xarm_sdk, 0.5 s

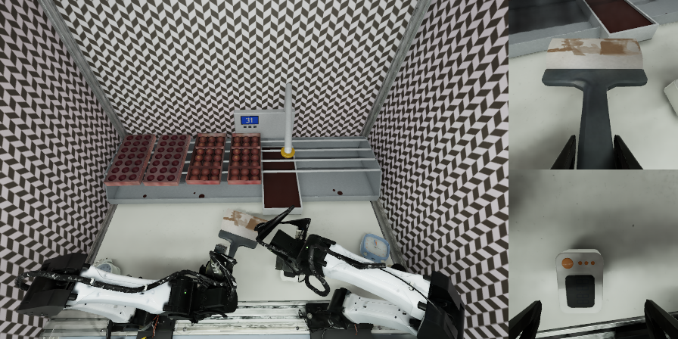R 140 -183 100, 30 -5 -95, -15 -99 0, 92. L 136 45 113, 79 -29 -55, -34 -94 1, 34. Camera -112 -53 879, 64 1 -77, -1 -100 -1
right.set_servo_cartesian([139.6, -182.9, 100.1, 179.7, -18.0, -8.7])
right.set_gripper_position(839)
left.set_servo_cartesian([135.8, 44.9, 112.6, 179.3, -56.9, -19.5])
left.set_gripper_position(309)

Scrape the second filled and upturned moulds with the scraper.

right.set_servo_cartesian([139.6, -182.9, 100.2, 179.7, -18.0, -8.8])
right.set_gripper_position(850)
left.set_servo_cartesian([126.8, 25.1, 54.6, 180.1, -61.5, -24.2])
left.set_gripper_position(0)
